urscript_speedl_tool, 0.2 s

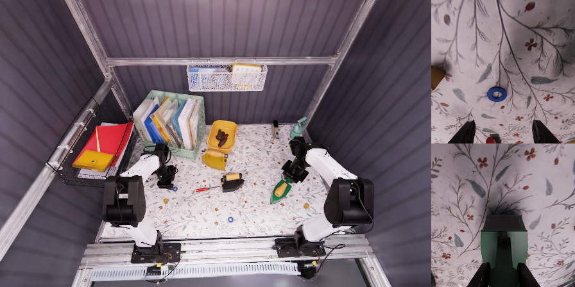R 358 781 407, 0 100 0, 72 0 -70, 24. L -225 822 410, 14 99 3, -2 -3 100, 54. Camera 883, 0 78 63, 100 0 0

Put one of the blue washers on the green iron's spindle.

speedl(in_tool([0.000, 0.000, 0.000, 0.00, 0.00, 0.00]), a=5) # right
rq_move(212) # right
speedl(in_tool([0.001, -0.002, 0.002, 0.02, -0.01, 0.01]), a=5) # left
rq_move(94) # left
